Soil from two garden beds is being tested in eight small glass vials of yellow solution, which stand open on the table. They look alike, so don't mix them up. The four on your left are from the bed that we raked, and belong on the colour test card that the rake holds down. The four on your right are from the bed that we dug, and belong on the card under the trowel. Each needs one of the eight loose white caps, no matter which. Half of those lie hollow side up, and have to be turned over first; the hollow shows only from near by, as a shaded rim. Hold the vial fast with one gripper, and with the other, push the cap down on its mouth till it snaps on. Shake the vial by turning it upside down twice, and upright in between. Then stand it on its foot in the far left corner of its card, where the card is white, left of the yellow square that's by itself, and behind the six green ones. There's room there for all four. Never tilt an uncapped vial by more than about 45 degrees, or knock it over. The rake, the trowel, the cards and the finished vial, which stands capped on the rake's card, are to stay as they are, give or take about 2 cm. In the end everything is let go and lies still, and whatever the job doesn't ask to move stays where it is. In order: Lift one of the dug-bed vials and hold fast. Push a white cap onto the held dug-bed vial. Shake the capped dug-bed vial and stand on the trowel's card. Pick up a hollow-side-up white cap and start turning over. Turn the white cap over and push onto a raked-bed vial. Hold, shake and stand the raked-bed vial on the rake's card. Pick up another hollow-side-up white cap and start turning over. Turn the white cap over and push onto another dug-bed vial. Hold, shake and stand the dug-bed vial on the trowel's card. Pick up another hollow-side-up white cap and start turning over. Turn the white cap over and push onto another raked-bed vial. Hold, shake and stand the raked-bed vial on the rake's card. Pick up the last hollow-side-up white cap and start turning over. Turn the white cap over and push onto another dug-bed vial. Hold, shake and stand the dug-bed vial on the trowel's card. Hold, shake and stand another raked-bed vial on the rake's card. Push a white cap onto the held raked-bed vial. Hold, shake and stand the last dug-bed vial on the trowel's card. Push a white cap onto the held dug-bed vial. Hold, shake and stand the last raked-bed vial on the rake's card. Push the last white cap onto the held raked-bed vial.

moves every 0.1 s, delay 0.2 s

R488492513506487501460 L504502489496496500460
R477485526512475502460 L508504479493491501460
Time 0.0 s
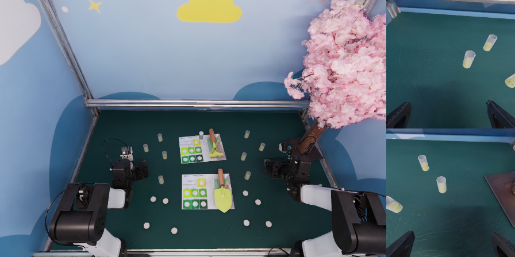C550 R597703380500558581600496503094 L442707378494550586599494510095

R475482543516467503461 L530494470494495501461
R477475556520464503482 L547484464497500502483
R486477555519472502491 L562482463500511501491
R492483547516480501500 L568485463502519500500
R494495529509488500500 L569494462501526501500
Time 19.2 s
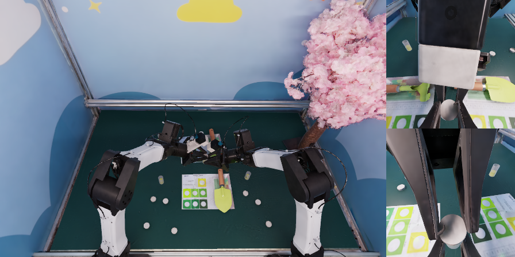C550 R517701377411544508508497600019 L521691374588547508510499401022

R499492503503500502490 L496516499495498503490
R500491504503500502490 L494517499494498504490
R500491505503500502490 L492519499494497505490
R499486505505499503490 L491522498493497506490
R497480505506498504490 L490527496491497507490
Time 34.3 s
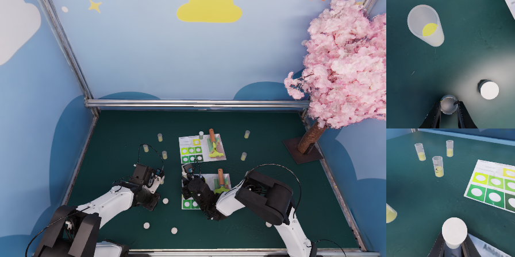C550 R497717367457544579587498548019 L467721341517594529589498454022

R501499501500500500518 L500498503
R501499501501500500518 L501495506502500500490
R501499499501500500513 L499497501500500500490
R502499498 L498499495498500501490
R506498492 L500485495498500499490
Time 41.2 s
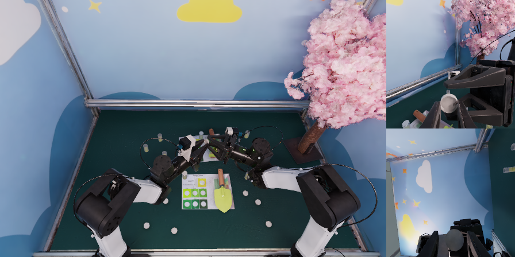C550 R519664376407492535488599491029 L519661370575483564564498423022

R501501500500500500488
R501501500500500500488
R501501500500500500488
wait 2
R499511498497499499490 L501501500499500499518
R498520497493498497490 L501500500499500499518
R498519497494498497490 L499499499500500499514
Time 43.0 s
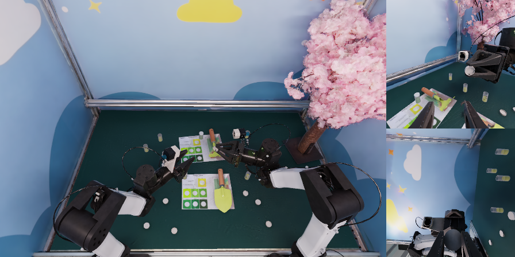C550 R529672374403502523505599513021 L502672364575497566566496425038

R514536484549472476490 L451563527478497521500
R515532486553471474490 L454556532481497519500
R518528490558470472490 L455555533482496518500
R519524498562470471490 L465543530487497513500
R518521503565469469490 L474530527492497509500
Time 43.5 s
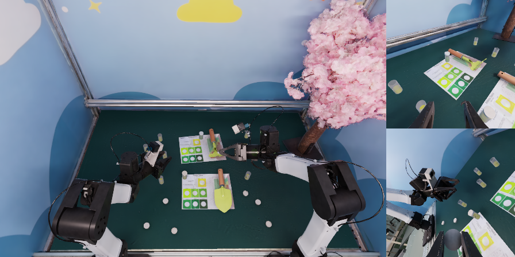C550 R532678374402521506520573565021 L479693378563531571576496435038

R516518506558473471490 L489522519496499505500
R514516507550477474490 L498518514498500502500
R511513505538482480490 L501513509
R508511502525488486490 L500507508
R505509500510494492490 L499499509
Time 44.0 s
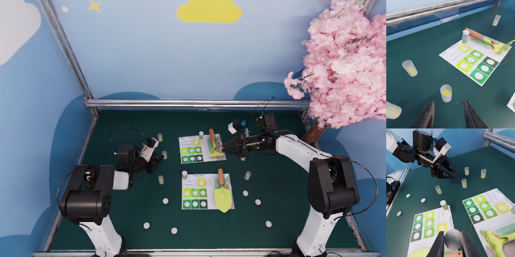C550 R534678378410543507514515598021 L471704385557544570579496438038

R502503502503498497490 L499497509
L500497509
L500497509
R500499500497500501490 L500498507
R500499500497500501490 L499499504
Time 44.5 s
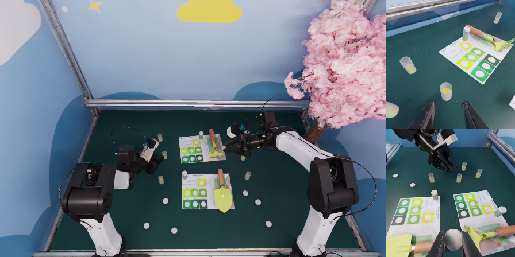C550 R536679379414549509508495600022 L471705386557544570579496438038

R500500500496500501490
R500501499496499501490
R500503498496499500490
R500504497496499500490
R499502497
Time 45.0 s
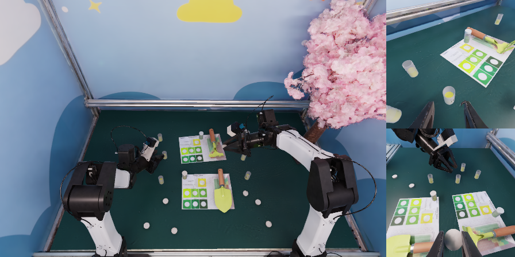C550 R536678380414549510508495600022 L471705387557543570579497438038

R499500498
R499498499
R499498499
hold
hold
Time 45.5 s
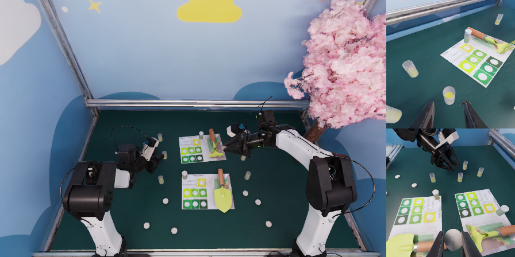C550 R536680379414550507507498600022 L471705387557543570579497438038

hold
L503505507502500500500
L505509514505499500500
L507518516504499500500
L509523513502499499500
L509520510
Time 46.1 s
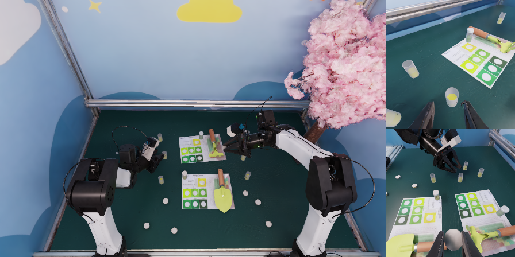C550 R536679379413550507507498600022 L472708390556542571579498438038

L508516508501500499500
L506511506500500499500
L506507504
L504503502
L503502500
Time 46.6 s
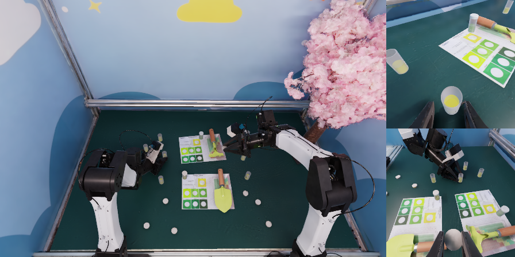C550 R536679379413550507507498600022 L474718393557543570578498438038

L502501499
L502500499
L502501499
L502501498
L502502498
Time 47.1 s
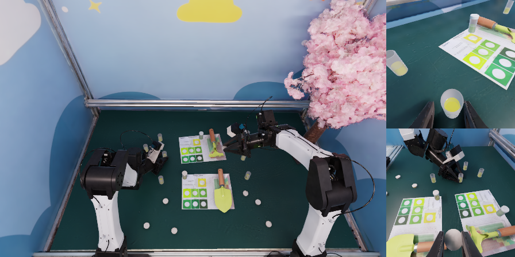C550 R536679379413550507507498600022 L475718393557542571578498438038

L501502498
L500502498
L500502498
L500502498
L500502498
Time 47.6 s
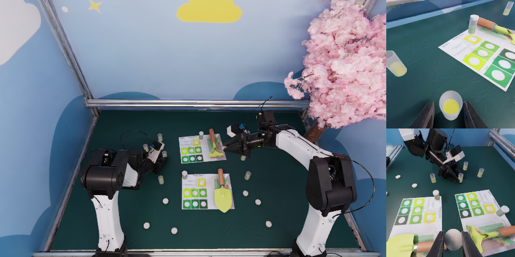C550 R536679379413550507507498600022 L475718393557542571579498438038

L500502498
L500502498
L500501498
hold
hold
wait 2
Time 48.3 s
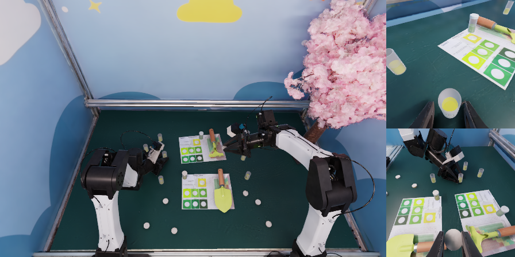C550 R536679379413550507507498600022 L475718393557542571579497438038

L501500500499500500472
L501499500499500500472
L501500500499500500484
L501500500499500500491
L500499501499500500491
L500499500499500500491
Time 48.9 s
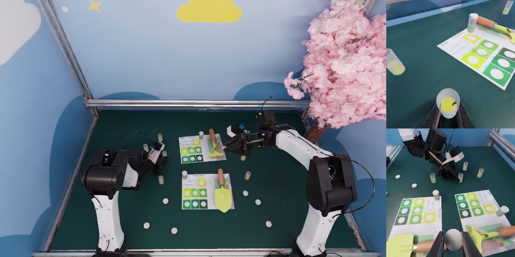C550 R536679379413550507507498600022 L475718393557543570579497438019

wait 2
R496500503501501501490 L500490499497500500490
R492501506501502501490 L500481497495500500490
R486503507501503501490 L523466484496509501490
R482506506 L545453474499519501490
R476511504 L560459461501540498490
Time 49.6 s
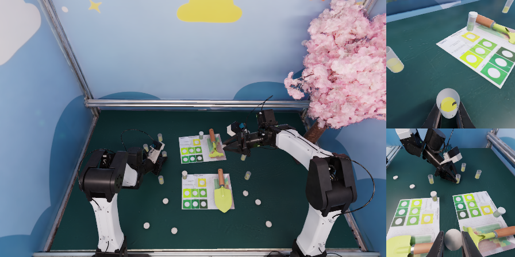C550 R535678381413548509508495600022 L476717391557546568578494438019

R473516504498502499490 L563472452502558496490
R473522503497502498490 L553485464502560495490
R475526503496502498490 L546491473502556495490
R479528502496502497490 L551497483502539496490
R483527502496502497490 L560499487502526497490
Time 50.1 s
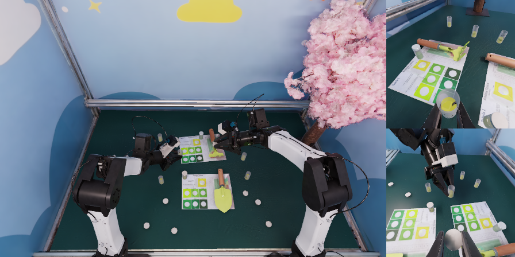C550 R525677381412546510507493599022 L496701383583544535540498408019

R488527501497502497490 L558499487501514497490
R490527501497502497490 L549497496501507497490
R494527500497502497490 L531500501500503498490
R495527500496502497490 L520504503499501499490
R497527499496502497490 L510505505
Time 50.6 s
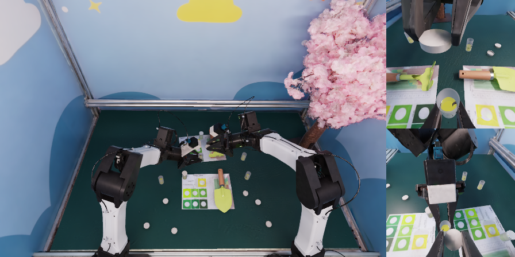C550 R519681381412546509507493600022 L517700377590543508510498401019

R497527498495502497490 L504504505
R498525498496501497490 L503502506
R499522498496501497490 L503500506
R499520499497501497490 L503500506
R500518498497501497490 L503501506
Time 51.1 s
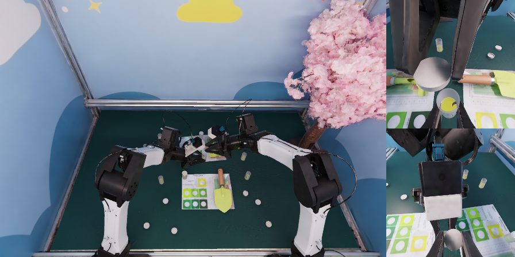C550 R518684381412546509507494600022 L520701377590544508511496401019

R500518499497501497490 L502500505
R500518499497501497490 L501500503
R500517498497501497490 L501498501
R500511498498501498490 L501498501
R500504499
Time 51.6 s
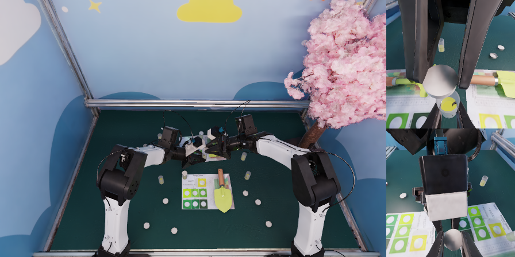C550 R518687381413548508507496600022 L520702378590543508511497401019

hold
R500498501
hold
hold
hold
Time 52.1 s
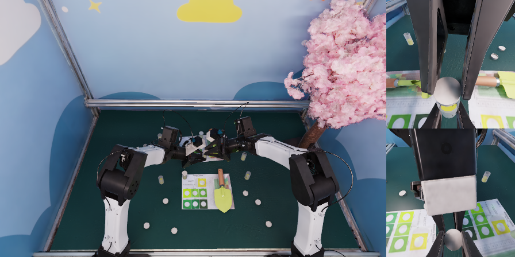C550 R518689381413549508508497600022 L520701379590543509511498401019

hold
R498502499
R496504498
R495508497 L500500499
R495510497500499501490 L501499499
R497511498499499500490 L501497500501501499490
R500511499498500499490 L502494500
R502513498497501498490 L501493501502501499490
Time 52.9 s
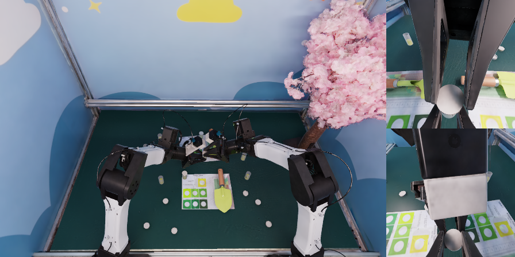C550 R516691380413549508508496600022 L521701378590542508510497401019

R504515498496501497490 L500491503503501498490
R506517499495502496490 L499490504503500498490
R509519500495503495490 L498489506504500498490
R510523498493503494490 L500484506505500497490
R510527496492504493490 L502479506507501496490
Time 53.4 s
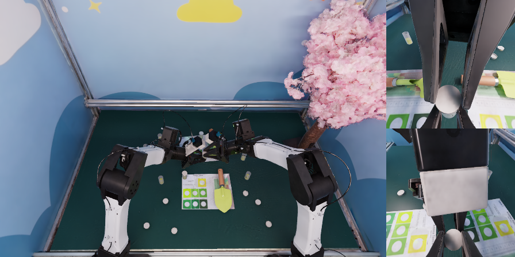C550 R516692381413549509508497600022 L520702378590543508511497401019

R511533493490504491490 L504472507509502494490
R513539492488504489490 L505466508511503493490
R513536492488504490490 L504467508511503493490
R512536492489504490490 L505467508511503493490
R508523495493502494490 L502479506507501496490
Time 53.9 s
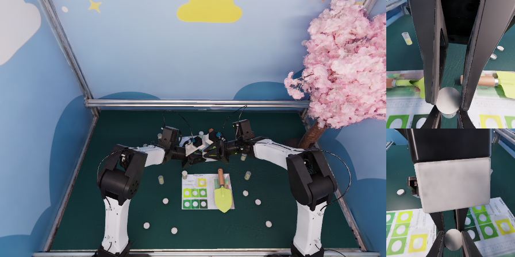C550 R517693380414549509509497600022 L520702378590542508510497401019

R504511499496501497490 L499492504503500499490
R505511499496501497490 L499491504503500499490
R505512498496501497490 L499491504503500499490
R505513499496502496490 L500491504503500499490
R505513498496502496490 L500491504503500499490
R505513499496502496490 L500491504503500499490
R506513499496502496490 L500491504503500499490
R505513499496501496490 L500491504503500499490
R504512498496501497490 L500491504503500499490
R504511498496501497490 L500491504503500499490
R501498498500498501517 L496505500499499502490
R497484499504496504517 L493520495495498505490
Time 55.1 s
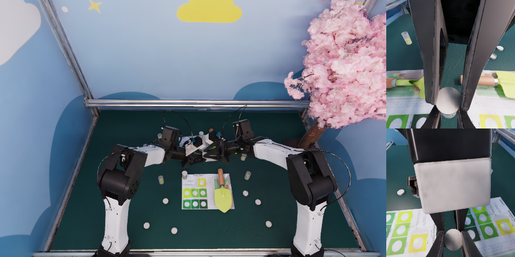C550 R517693380413549509509497600022 L520702378590543508510496401019

R507476494504494505513 L474510493502500504490
R514461491507492507500 L455503489508502502490
R528456491507493508500 L450470493530502500490
R537449492508494509500 L456438496550503498490
R534449494507496507500 L472412491566505498490
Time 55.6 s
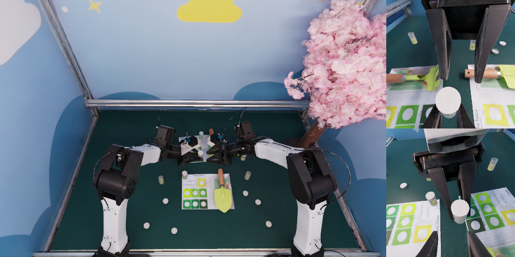C550 R521697379416554505508503600036 L513700380590542512511505401019

R528455494505497505500 L481402487574506499490
R512460496506497505500 L480408479575504501490
R499461501509497507500 L476416474574501503490
R493460503511496508500 L474424465573497505490
R492459505512496508500 L475426457573495506490
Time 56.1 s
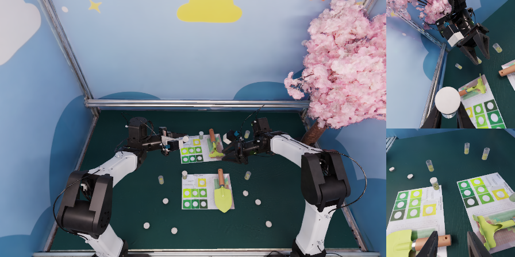C550 R536693378417556505511507599036 L500663377592516535510578439019

R493459505512496508500 L476432446573492507490
R492459505512496508500 L477437440573491508490
R492460504512497508500 L479448433572488508490
R493461504512497509500 L481455429571487508490
R493464504511497508500 L484468425569485508490
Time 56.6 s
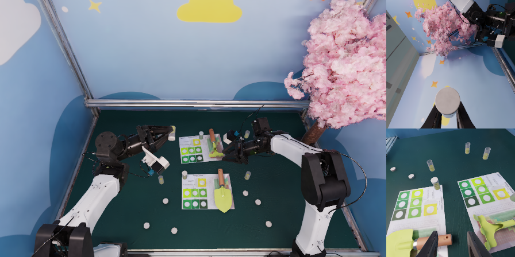C550 R536692378417556505511507599036 L490631357591483539503594533019

R494473503508497507500 L486476424568484507490
R496487502504498504500 L488487426564483506490
R498499500 L489494430561483505490
R500505502499501499500 L492502462534488501490
R502508505499504497500 L494506491510493497490
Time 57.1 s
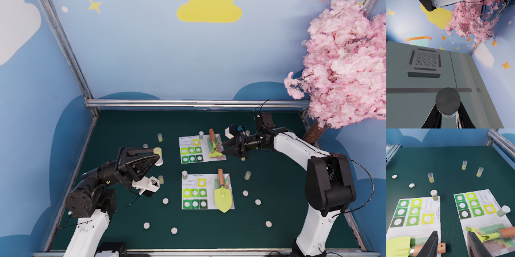C550 R534682379413549509508497600036 L484615325589463524485526595019

R513518501495514490500 L494518535469501490490
R524529497491523482500 L492528563439505485490
R542544478484537473500 L492539576419507481490
R556550468480546466500 L492547581410507479490
R563554455479551464500 L492554574408505477490
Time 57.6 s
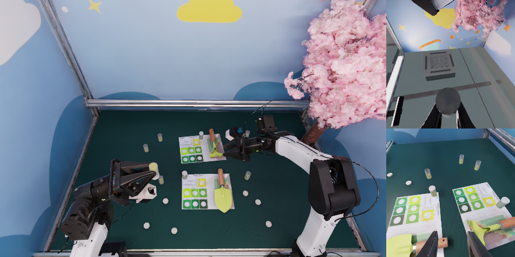C550 R537685378418555515518500598036 L483615319590462524482518597019

R566554453479552463500 L492558568409502476490
R562554452480548465500 L493566560408500476490
R559552452481545467500 L494572553408498477490
R545545463485534474500 L495580543407496477490
R534538471489526480500 L497585533407494478490
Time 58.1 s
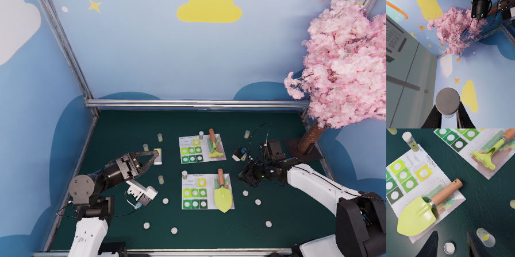C550 R554701358457585531564504577036 L482630336588480544500591541019

R521531484493515486500 L497589520407492479490
R512528491495507491500 L498589510408490481490
R510520496497504493500 L497589497408488483490
R509517498498504494500 L498588486408487485490
R510514498498504494500 L498583475411486487490
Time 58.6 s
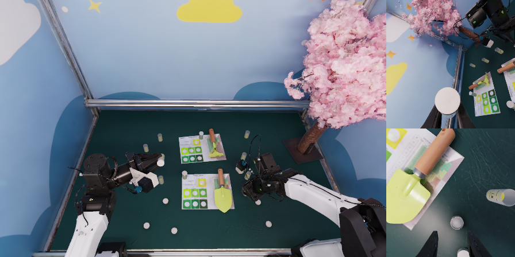C550 R560711349476593527578501563036 L482651343586509551522582448019

R510513498498504494500 L499578467413486489490
R510513497498504494500 L499556475441489494490
R510513497498503494500 L499535486468494499490
R509511497498503495500 L499502505510500505490
R506507498499502497500 L499479520540504510490
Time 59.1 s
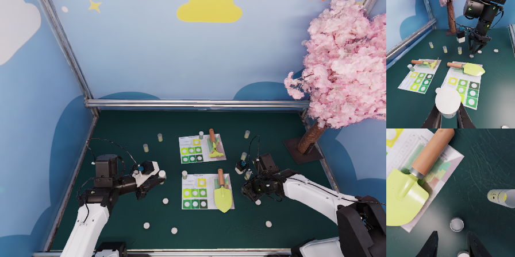C550 R560712349478594527578501562036 L482670338585536540538511408019

R503503500 L499461525560506514490
L499452524570506516490
L499449516573504517490
L499449509574503518490
L499450499574501518490
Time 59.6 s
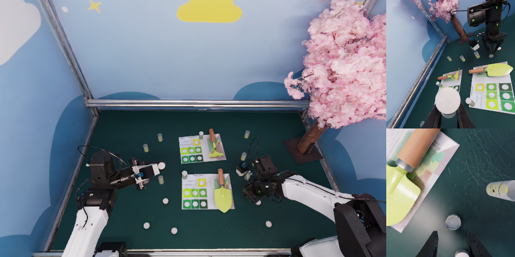C550 R562715349482595527580498560036 L482657344584520550529561427019

L499450493574499519490
L498453485573496518490
L499454478573494518490
L499459471573492517490
L499463467572490515490
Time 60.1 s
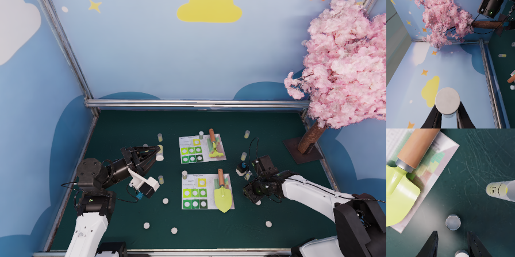C550 R562715349482595527580498560036 L482635342586488550508599511019

L499470461572488514490
L499474457571487512490
L499481455566487510490
L498488458560487507490
L498497474539490503490
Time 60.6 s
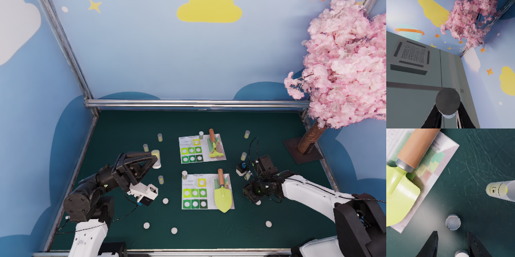C550 R562715349482595527580498560036 L483618326588465531487545588019

L497502491520493499490
L496506504505496496490
L495508512497497495490
L495509515493498494490
L495509518490498494490
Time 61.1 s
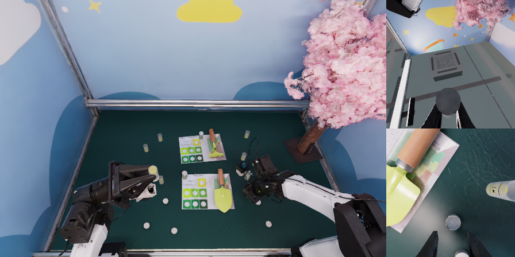C550 R562715349482595527580498560036 L484613314590460518478495597019

L495506518490498494490
L496501513493498494490
L497498508495499495490
L498498505497499496490
L498498502
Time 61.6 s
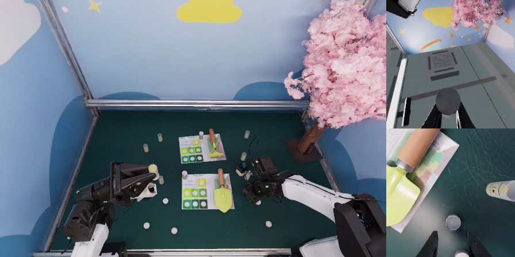C550 R562715349482595527580498560036 L483616317588458521477500597019

hold
hold
L501500498
L501500498
hold
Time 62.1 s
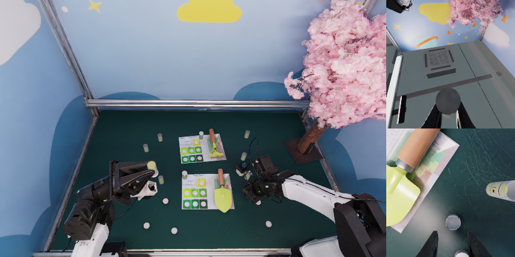C550 R562715349482595527580498560036 L482615318587456523475503597019

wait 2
R498504504501500500500 L498496524479505491490
R496508509503500501500 L495493550457510481490
R496512509 L495492576439514473490
R496512507502500501500 L494490588432515470490
R497508505501500500500 L497497591431514468490
R497506503500500500500 L498503591432513467490
R498503502 L503517591432511466490
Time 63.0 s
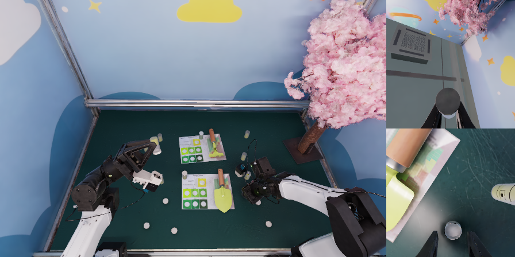C550 R562719350482595526580498560036 L482616340580455539495560580019

R498501502 L505524588433509466490
R498499502 L508534584435507466490
R498499501 L510542581437504467490
R498499501 L512552575440501468490
L514557569442499469490
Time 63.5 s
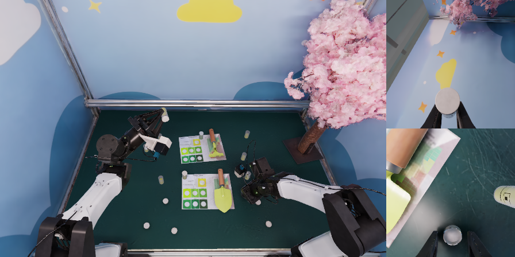C550 R561720350482595526580498560036 L485627374570471565533594506019

L516562561444496470490
L517565556446494471490
L518569548449491473490
L519573543451489474490
L519575535454487476490
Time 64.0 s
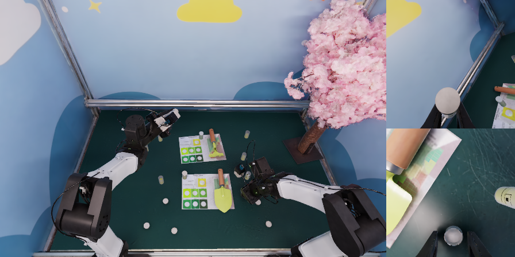C550 R561720350482595526580499560036 L491654400561505579563558448019

L520575531457486478490
L521568527467488482490
L522561527475491484490
L520550523488496489490
L518541521497500492490
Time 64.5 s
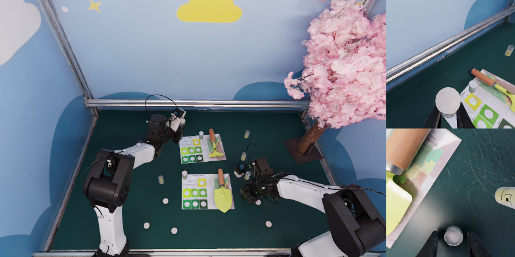C550 R561720350482595526580499560036 L497687414550539577581508443019

L516529517503502494490
L517518517507503494490
L518507517509503494490
L518501518510504494490
L517497516510504495490
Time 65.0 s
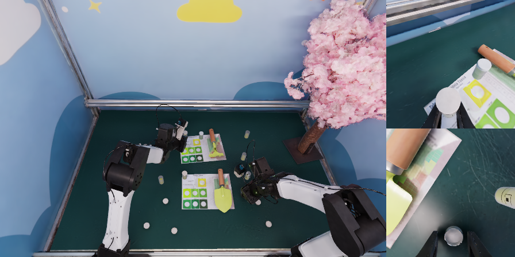C550 R561720350482595526580499560036 L499712417547551572585496447019

L515495515509504495490
L514494512509504495490
L514493511509504495490
L513495509507504496490
L512497507506504496490
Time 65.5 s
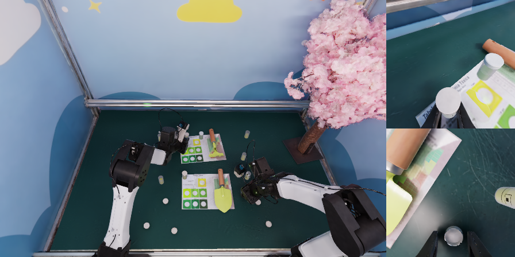C550 R561720350482595526580499560036 L500718420548549573585497447019

L512497505505504496490
L511497504504504496490
L511497503504504497490
L511497503504504497490
L511497503504504497490
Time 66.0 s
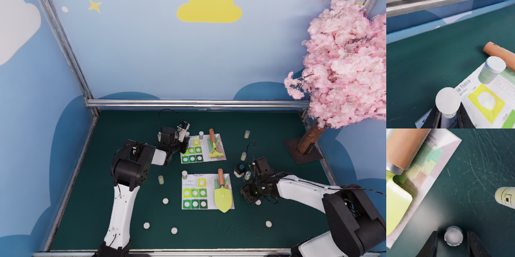C550 R561720350482595526580499560036 L501718421548546574585497447019

L511497503504504497490
L509497503503504497490
L508497501502503498490
L505497500501503498490
L504497499
